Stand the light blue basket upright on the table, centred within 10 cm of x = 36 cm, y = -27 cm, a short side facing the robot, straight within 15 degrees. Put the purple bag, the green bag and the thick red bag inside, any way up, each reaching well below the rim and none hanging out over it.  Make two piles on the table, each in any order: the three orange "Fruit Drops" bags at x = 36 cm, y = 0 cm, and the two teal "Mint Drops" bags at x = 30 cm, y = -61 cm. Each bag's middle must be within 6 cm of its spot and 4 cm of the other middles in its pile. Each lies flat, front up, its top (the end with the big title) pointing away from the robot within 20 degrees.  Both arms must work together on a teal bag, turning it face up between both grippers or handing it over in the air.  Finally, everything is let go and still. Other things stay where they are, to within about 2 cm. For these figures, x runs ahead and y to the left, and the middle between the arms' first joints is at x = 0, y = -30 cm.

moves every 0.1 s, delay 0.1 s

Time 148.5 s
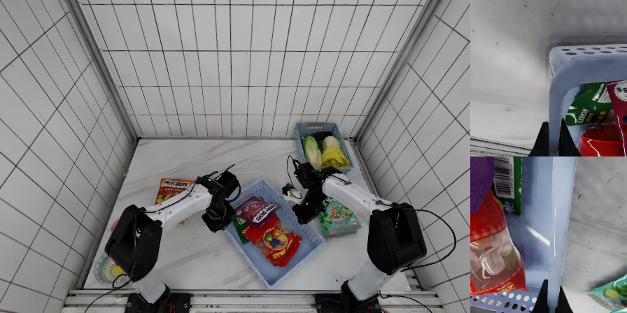C550 R560707340488599491583515554006 L489707340514599494584491553005

R486486494502518500495 L491487537502517498495
R483486494502519500495 L490487538502518498495
R485486494502517500495 L493487534503516497495
R482487495502519501495 L492488536503518497495
R479487494502520501495 L492488539502519497495
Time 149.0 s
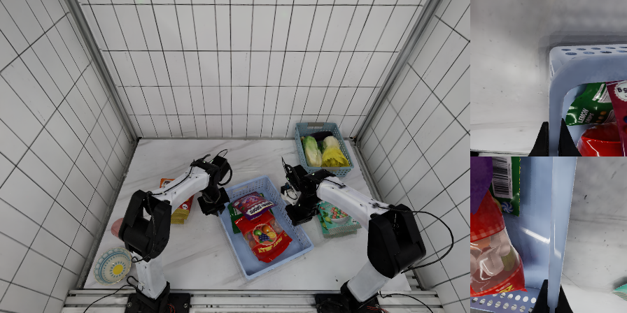C550 R554707338488599494592513536006 L484707353513599491593491535005

R482487494502518501495 L495487536503517497495
R479487495502519501495 L495487536502518497495
R478487495502518501495 L495487533502517498495
R477486495502518502495 L495486534502517498495
R478489498502516502495 L496489529502515498495
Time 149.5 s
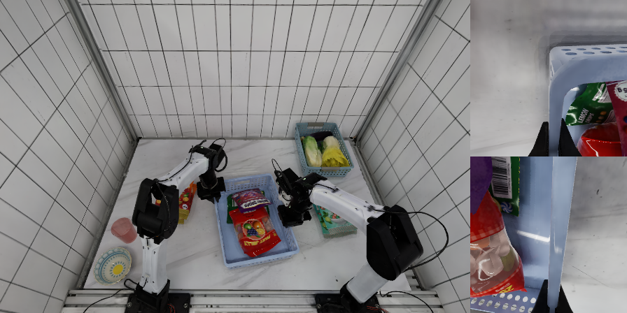C550 R546707336488599497598512513006 L481708367511599488599491512005

R480490499502513502495 L496490524502512498495
R482492500502511502495 L497492520502509498495
R484493502502509502495 L497492516501507498495
R487492503502506502495 L497492513501505498495
R490494504502504502495 L498493509501503498495
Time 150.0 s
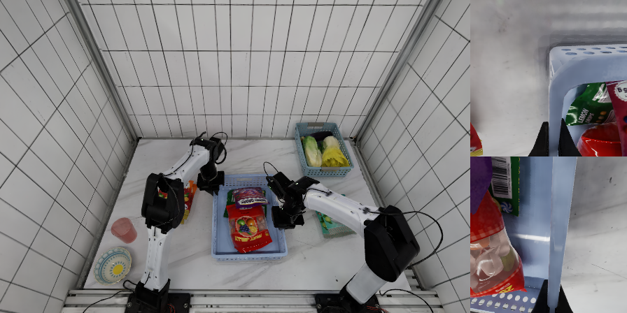C550 R540708335489599499599511501006 L481708374510599487599490499005

R493496503502502502495 L498496505
R494499503 L498499504
R495502503 L499501503
R495502502 L499502502
R495500501
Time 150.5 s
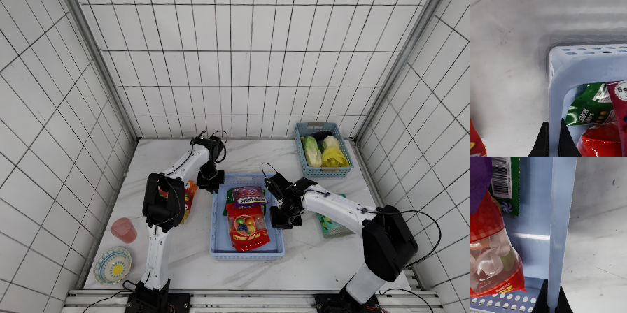C550 R540709336489599501599511499006 L481709376510599488599490498005

R495500501
R496500501
R496500500
R496500500
R496500500
R496500500
R496500500
R496500500
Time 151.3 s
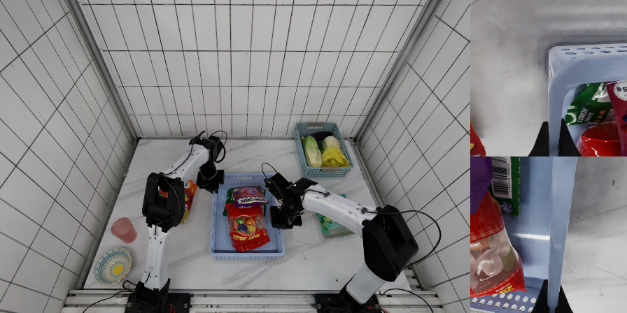C550 R540709336489599501599511499006 L481709376512599488599488497005

R496500500
R497500500
R497500500
R497500500
R497500500
R497500500
R497500500
R497500500
R497500500
R498500500
R498500500
R498500500
R498500500499501501527 L500501500500500501527
R498499500499501501527 L500500500500500501527
R501490499505500500521 L500491499505501501521
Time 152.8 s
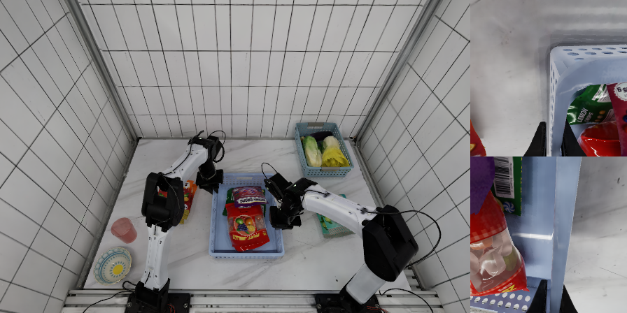C550 R537709335484599500599516497031 L478710376512598487599488502031

R511480499511499496500 L505478497511505500500
R515465497519499495500 L503462496519505500500
R518452498526499495500 L502444497527505500500
R518449492530500495500 L503436491532505500500
R517452486531501494500 L505437486535505500500
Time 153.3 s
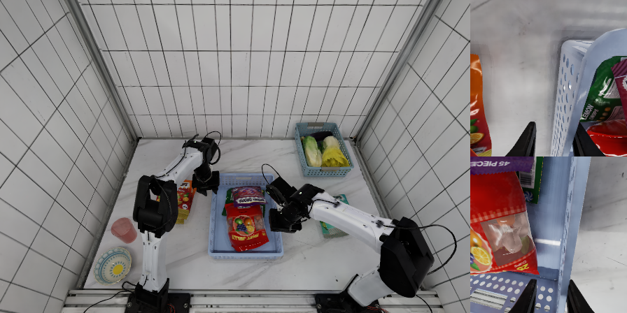C550 R536700331481597515598519502032 L476703372512599500599488502032

R517458479531503493500 L507446478534506501500
R519463477531505492500 L509452475534505501500
R522474490524507492500 L510464488527504500500
R525483505517509492500 L509472501520504499500
R526491517512510491500 L508480511513503499500
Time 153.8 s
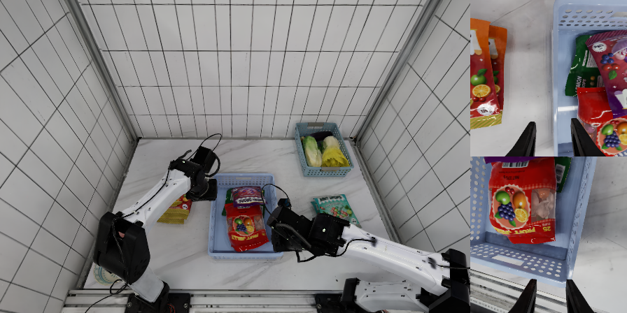C550 R534689318478590539597520511032 L476690360511596527599490496032

R523494516510507491500 L507487509509503500500
R521494513508505492500 L506489505508504500500
R520494512508504492500 L507489505507504500500
R517494511507503493500 L505490504506504500500
R513494509506502495500 L504490501505504500500
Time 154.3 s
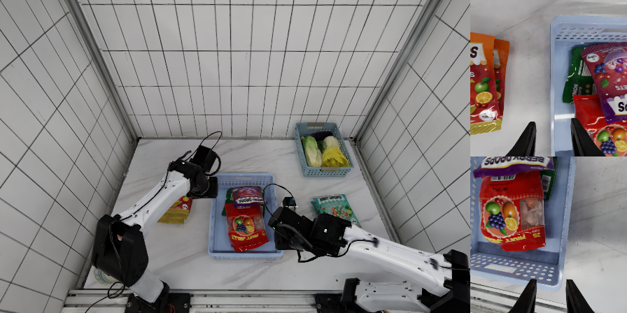C550 R538689320485589543599514506032 L477689363510594532599490497032

R508494507505501497500 L504491500504504500500
R504495505504500498500 L502493499503502500500
R501496503 L501498499
R499498501
R497498500 L500502499
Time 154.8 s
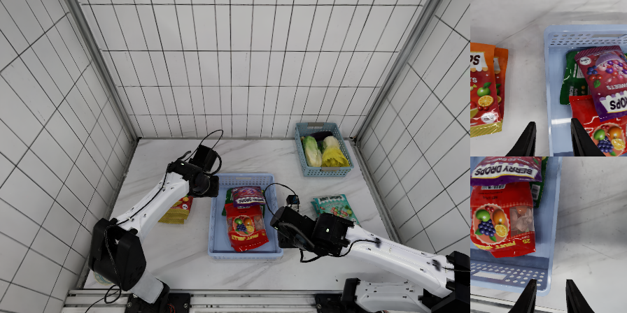C550 R541688322489588547599510505032 L478686363512593535599490493032

R497498500 L500502499
R497498500 L500502499
R498498500 L500502499
R497498500
R498499500
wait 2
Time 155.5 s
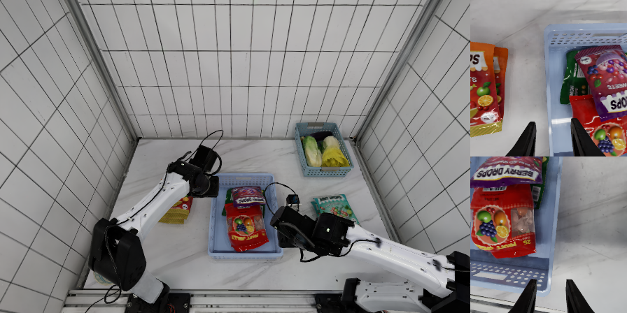C550 R541687322488587547599511505032 L478686363512593535599490493032

hold
hold
hold
hold
hold
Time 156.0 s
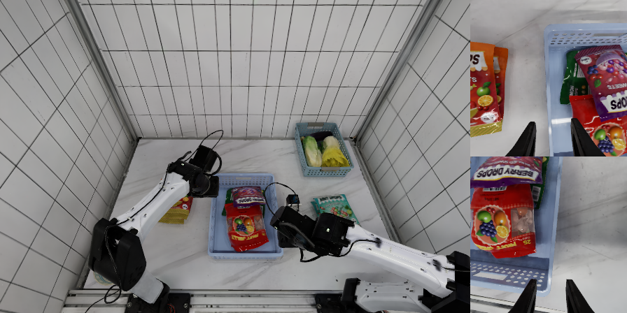C550 R541687322488587547599511505032 L478686363512593535599490493032

hold
hold
hold
hold
hold
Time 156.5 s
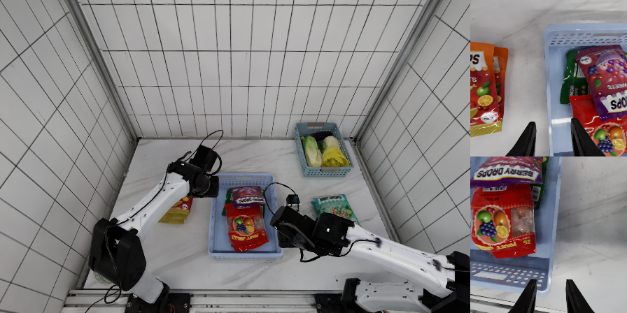C550 R541687322488587547599511505032 L478686363512593535599490493032

done
